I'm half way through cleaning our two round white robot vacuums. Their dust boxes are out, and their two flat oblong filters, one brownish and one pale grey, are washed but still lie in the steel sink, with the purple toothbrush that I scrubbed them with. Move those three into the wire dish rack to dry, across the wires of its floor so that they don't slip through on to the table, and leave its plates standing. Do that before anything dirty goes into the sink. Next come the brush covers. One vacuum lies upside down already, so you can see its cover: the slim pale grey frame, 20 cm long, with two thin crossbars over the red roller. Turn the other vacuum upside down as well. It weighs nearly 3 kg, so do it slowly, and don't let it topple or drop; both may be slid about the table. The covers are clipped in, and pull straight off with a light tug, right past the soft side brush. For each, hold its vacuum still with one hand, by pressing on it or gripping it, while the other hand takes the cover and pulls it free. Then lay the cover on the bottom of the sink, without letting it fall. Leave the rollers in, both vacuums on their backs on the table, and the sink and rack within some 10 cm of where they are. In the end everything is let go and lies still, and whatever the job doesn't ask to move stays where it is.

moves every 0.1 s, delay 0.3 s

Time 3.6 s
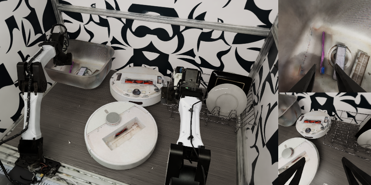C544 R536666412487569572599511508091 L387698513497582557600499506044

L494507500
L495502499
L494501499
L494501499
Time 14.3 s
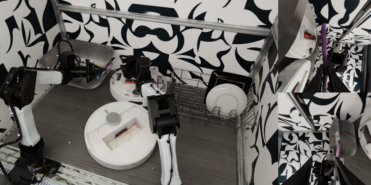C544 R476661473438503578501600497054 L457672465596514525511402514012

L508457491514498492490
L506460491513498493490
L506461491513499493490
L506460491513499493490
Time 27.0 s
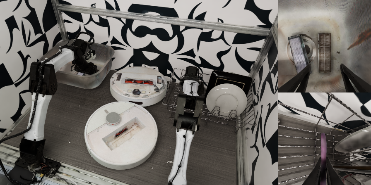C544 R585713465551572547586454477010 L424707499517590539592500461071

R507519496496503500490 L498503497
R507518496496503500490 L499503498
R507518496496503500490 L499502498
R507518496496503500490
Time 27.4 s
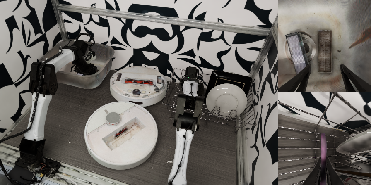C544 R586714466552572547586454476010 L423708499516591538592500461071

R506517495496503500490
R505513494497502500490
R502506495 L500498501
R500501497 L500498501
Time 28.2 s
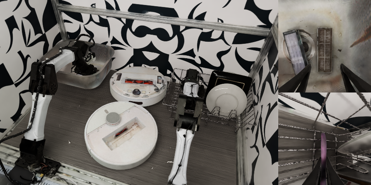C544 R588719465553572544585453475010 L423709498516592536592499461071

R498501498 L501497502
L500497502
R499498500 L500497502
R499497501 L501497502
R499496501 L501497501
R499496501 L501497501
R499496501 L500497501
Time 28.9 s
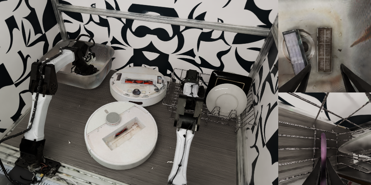C544 R588720464553573543585453476010 L423709498516592537592500461071

R499496501 L500497501
R499496501 L500497501
R499496501 L500497501
R499496501 L500498501
R499496501 L500498501
R500496501500500500518 L503505507500502500500
R500497501500500500518 L504511512500503500500
R500496501501500500515 L505514513500503500500
R499498502 L504525507497503501500
R499499502 L503530503496503501500
R499498502 L503528504497503501500
R499499502 L503520504498503500500
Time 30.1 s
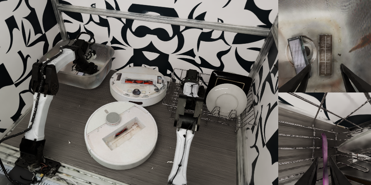C544 R588720464554573542584452476026 L424709502517590540592500461071

R499499502 L504518505499503500500
R499499502 L504517505
R499499502 L505518506
R499499502 L505520505499503500500
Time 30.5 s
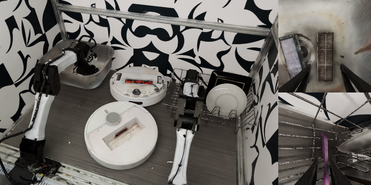C544 R588720464554573542584452476026 L424713502516591538592500461071

L505520505498503500500
L504517503498502500500
L503515502
L502513500498502500500
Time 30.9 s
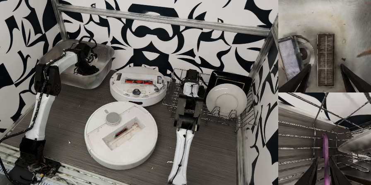C544 R588719464553573543585453476026 L425715504516591538592500461071

L502513499498502500500
L502513499498502500500
L502513499498502500500
L502513499498502500500
L502511499498502500500
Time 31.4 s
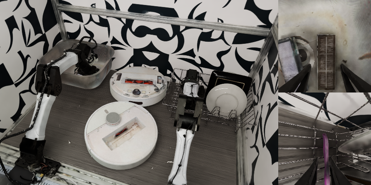C544 R587719464553573543585453476026 L425716505516591539592500461071

L501506499
hold
hold
hold
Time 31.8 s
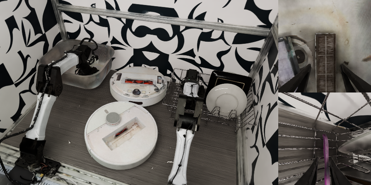C544 R587719465553573544585453476026 L425718505517591537591500459071

hold
hold
hold
hold
L500502499
L500502499
hold
L500502499
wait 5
R499485499 L499501499499500500465
R497471500 L499500499499500500465
R496461501 L500500498499500500480
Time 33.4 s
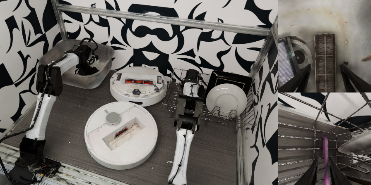C544 R588719465553573544585453476026 L425718505517591537591500459071

R491454499502500503500 L500500497499500501490
R484456494503500507500 L500500497499500501490
R480463491502499509500 L499500498499500501490
R472463491506498515500 L499500498
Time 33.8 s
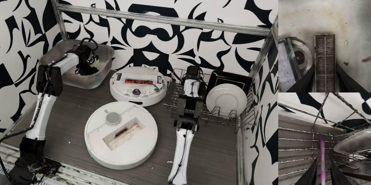C544 R588710466553572545584453474026 L426718505517591538591500459047

R466463491509498519500 L499500498
R470472492508498517500 L499500498
R466475490508498520500 L498480497501499499490
R462479490508497523500 L498460496502499498490
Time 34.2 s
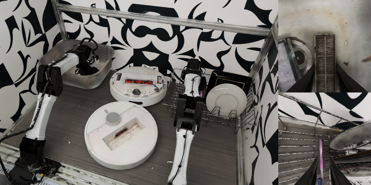C544 R583699463547574548588462471026 L426718505517591537591500459047

R460485489507497524500 L496446492503499495490
R460485491507497523500 L495434491505498493490
R461484494507497522500 L495426490507497491490
R469490497505497517500 L495430494508497492490
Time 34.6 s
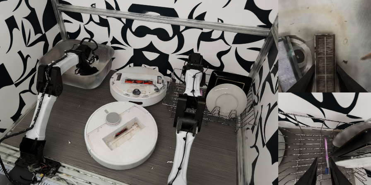C544 R575689460534576555593481468026 L425717503518592535591498458047

R469493498504497516506 L493429493509496491490
R468495498504497517506 L491431491508496490490
R464493497504497519500 L490429488507496489490
R469492498504497515500 L492437491507496491490
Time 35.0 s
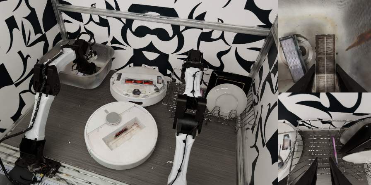C544 R568683459523576561595498467029 L425705500522591535591494459047

R466489500505497516505 L495435488506496488490
R463489501505496518505 L499432485505496484490
R461490502505496519500 L501429483505496483490
R455489504506496522506 L505427481504496479490
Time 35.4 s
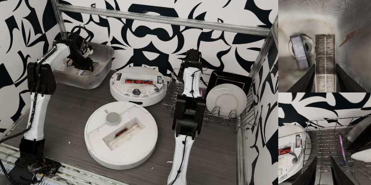C544 R561681459513576564594511468034 L424696496528589535592487462047

R450488506507496524505 L509428480503497476490
R458489507506496521500 L510439483503498480490
R456487508507496522506 L513447483502498479490
R454485509508496523506 L515451481500499477490
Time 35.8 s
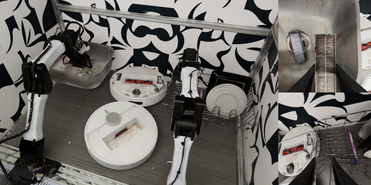C544 R550679459499575566590529469041 L425685491540586533590471466047

R460487508507496520500 L513455483501499480490
R456484509508495521506 L514455484501499479490
R453482510509495523506 L516456484501499477490
R460484507508496519500 L514459487502499480490
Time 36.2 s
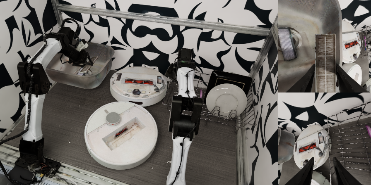C544 R539678461485571569583547470046 L429680486554580528584454471047

R457482508508496521506 L516458487503499478490
R454479509509496522506 L517456488503499477490
R461480508509496519500 L514458489504499479490
R457480508509495521506 L516455489504500478490
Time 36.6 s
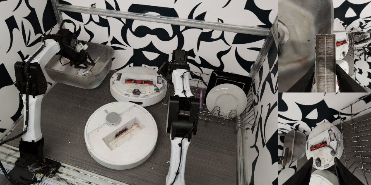C544 R528676463473564572574562473054 L433678482565572522576439477047

R455478508510495523506 L518455487503500476490
R462479507509496519500 L515457488504500479490
R458477507510495520506 L517456486503501478490
R455473508511495522506 L520454486503501476490
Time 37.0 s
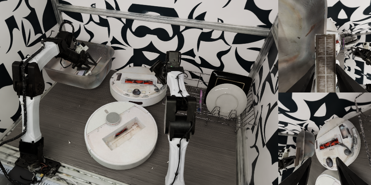C544 R517674465462554575561576476062 L438677478576562519565425484047

R462476506510495519500 L517456486504501479490
R459476506510495520506 L518455485504501477490
R457475507511496522506 L521453484504502475490
R464480506510496519500 L519455485505502478490
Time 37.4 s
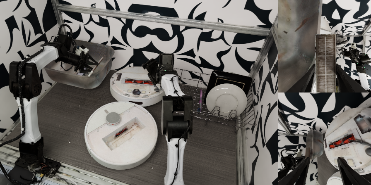C544 R505672467453543577546587480068 L441675474585550517552415492047

R460482506509495520506 L520452484504502476490
R458483508509495521506 L521450483504502474490
R458488509509496522507 L524450477503502471490
R457497510507496521500 L527447477503502470490
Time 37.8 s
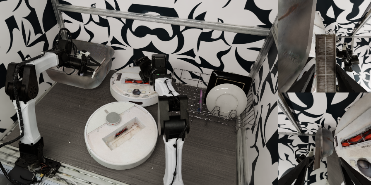C544 R494666469446528579529595486076 L446674471592536516536407500047

R470509509504497515500 L519445483507502476490
R483512508502498510500 L518443486511502482490
R492510507502499506500 L517445487513501486490
R495509506503499504500 L516452486512501489490
